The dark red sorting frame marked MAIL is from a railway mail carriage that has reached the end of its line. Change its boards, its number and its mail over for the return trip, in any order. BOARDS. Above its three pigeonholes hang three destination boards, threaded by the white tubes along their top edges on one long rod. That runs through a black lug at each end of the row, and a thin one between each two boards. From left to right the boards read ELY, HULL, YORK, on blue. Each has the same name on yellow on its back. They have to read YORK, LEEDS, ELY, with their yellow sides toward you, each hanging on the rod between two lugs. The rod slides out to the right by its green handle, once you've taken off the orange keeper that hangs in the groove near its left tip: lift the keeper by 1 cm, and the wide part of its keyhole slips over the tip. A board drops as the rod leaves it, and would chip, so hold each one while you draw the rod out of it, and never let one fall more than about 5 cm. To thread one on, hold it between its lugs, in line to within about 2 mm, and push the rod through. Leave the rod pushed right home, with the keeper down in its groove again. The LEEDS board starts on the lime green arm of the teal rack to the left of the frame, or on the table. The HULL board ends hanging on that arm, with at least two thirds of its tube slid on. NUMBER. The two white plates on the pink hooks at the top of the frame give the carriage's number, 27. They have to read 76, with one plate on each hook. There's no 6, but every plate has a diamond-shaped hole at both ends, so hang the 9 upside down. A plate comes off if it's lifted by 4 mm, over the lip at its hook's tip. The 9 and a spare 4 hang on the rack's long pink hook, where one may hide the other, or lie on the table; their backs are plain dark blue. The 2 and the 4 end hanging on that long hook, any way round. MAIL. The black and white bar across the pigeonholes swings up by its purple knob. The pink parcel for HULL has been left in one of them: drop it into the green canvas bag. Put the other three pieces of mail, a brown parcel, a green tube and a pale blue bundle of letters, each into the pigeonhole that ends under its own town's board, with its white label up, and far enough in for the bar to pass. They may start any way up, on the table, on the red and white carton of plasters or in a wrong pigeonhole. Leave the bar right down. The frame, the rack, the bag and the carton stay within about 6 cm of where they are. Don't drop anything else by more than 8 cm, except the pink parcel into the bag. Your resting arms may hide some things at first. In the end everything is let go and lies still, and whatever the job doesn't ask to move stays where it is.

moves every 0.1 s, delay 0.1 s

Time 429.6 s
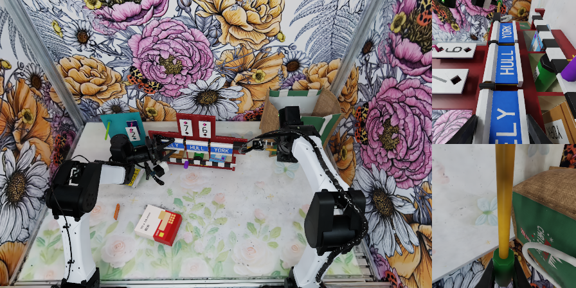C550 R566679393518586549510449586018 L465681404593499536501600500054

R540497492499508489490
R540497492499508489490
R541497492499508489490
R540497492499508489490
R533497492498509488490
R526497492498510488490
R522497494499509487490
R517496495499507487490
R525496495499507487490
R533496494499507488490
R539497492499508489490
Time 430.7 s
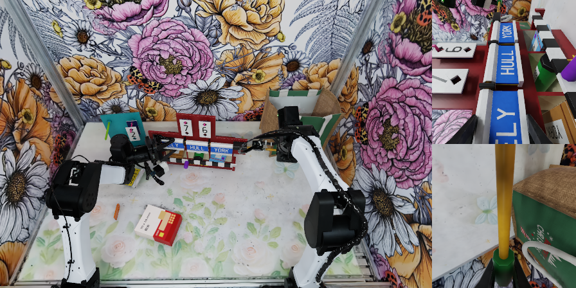C550 R567679393520585548510449585018 L465681404593499536501600500054

R545497491498509489490
R538497491499508490490
R530496492499507491490
R524496493500506492490
R524496493500506492490
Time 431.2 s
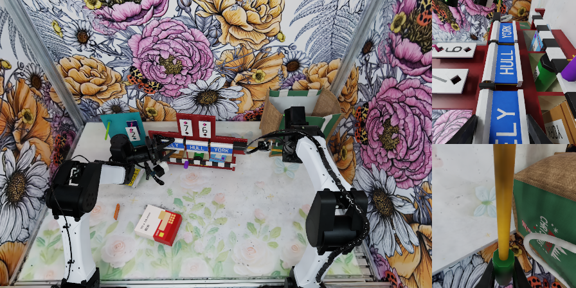C550 R572679393523585547510450586018 L465681404593499536501600500054

R524496493500506492490
R523496493500507492490
R523496493500506492490
R524496493500507492490
R513497495500505494490
R503497497500503496490
R501497497501502497490
R499497498501502497490
R501497498501502497490
R502497497501503497490
R502497497501503497490
R502497497501503497490
R502497498501503497490
R502497498501502497490
R502497498501502497490
R502497498
R502497498
R502497499
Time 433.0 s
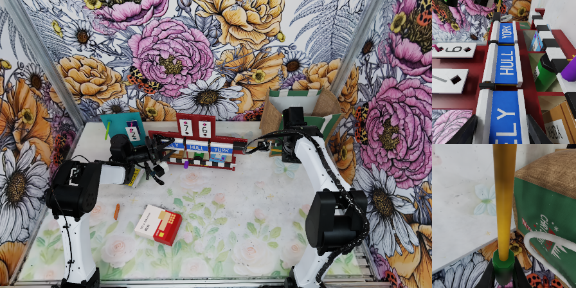C550 R572679393526584547511449585018 L465681404593499536501600500054

R502498499
R501498499
R501498499 L498495490503500500490
R502498499 L497490481505500500490
R501498499 L496493476503499499490
R501498499 L496494477502499499490
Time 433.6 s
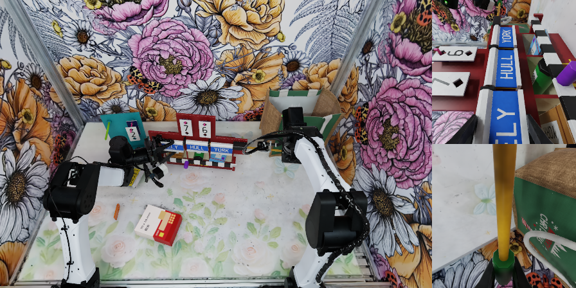C550 R572679393526584547511449585018 L465681400593500536501600499054

R501498499 L498511475485497499490
R501498500 L499526471468496498490
R501499499 L511522475454494497490
L523514481445494496490
L533510478438492497490
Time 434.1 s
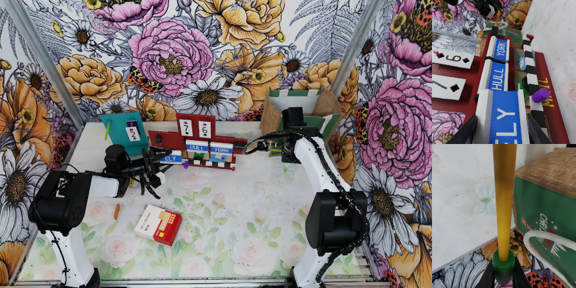C550 R572679392526584547511449585018 L466683389592510538504594465054

L534514473433490498490
L528517466431487502490
L523520461430484505490
L515521452431481510490
L509520446433479514490
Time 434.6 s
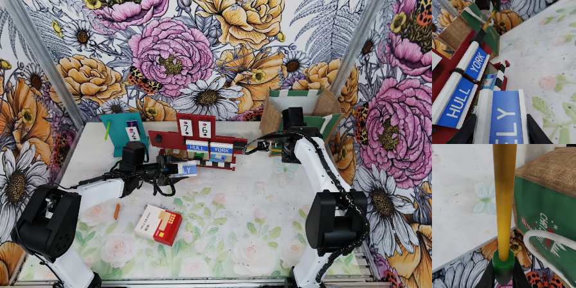C550 R572679392527584547511449585018 L479684376588536530510549413054

L504520440437476518490
L500520437439474522490
L499528437441471527490
L499534439442469532490
L496537441446466538490
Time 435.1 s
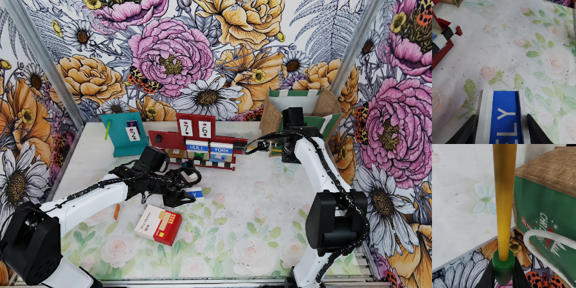C550 R572679392527584547511449585018 L484688352570570511531483406054

L493539444449464543490
L490538444458464549490
L488532443465465552490
L490524447475471550490
L490519453482475547490
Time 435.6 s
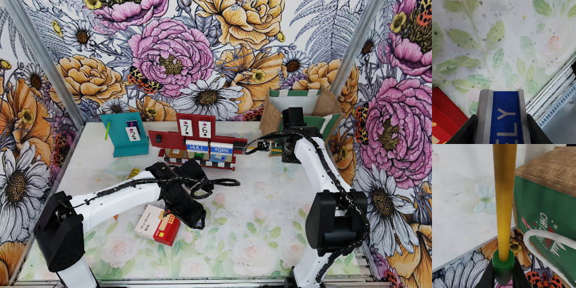C550 R572679392527584547511449585018 L489696328523596483577471443054

L488518463487482540490
L487517469489488535490
L485521479487492528490
L487525487485495524490
L488530495484496520490
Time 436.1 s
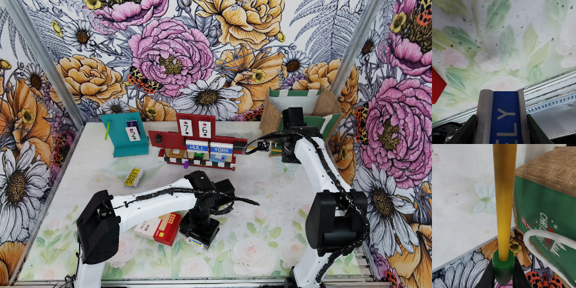C550 R572679392527584547511449585018 L490701317493596472590494457054

L490531498484498516490
L491525499486498512490
L492518498488499509490
L493511496491500507490
L493508495493501505490
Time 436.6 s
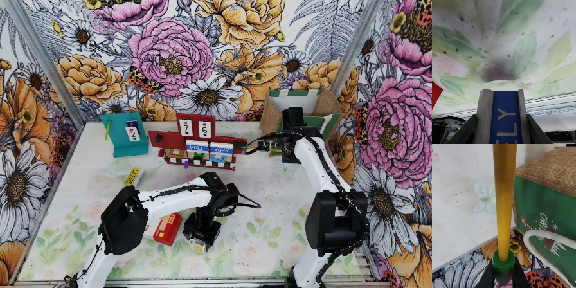C550 R572679392527584547511449585018 L490709319484591462592500460054

L492507495493501505490
L492507496493501505490
L492507496494501505490
L492507496494501505490
L493507496495501505490
L495504497496501503490
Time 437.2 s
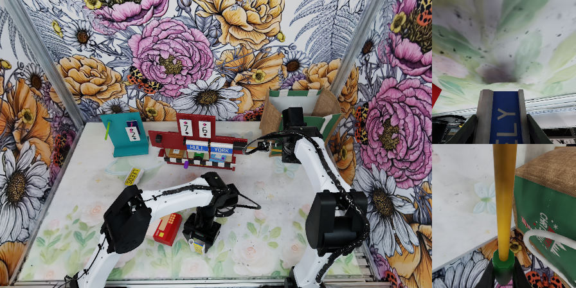C550 R572679392527584547511449585018 L489710318481589458592501460054

L498501498
hold
hold
hold
hold
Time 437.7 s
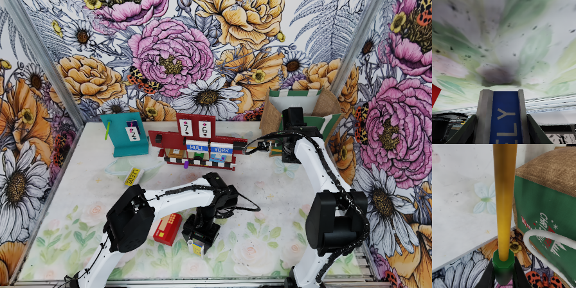C550 R572679392527584547511449585018 L488711317479588457591501459054

hold
L501503501
L502506501500502500490
L502507501
L502509502
L502509501
L502508502
L501508501
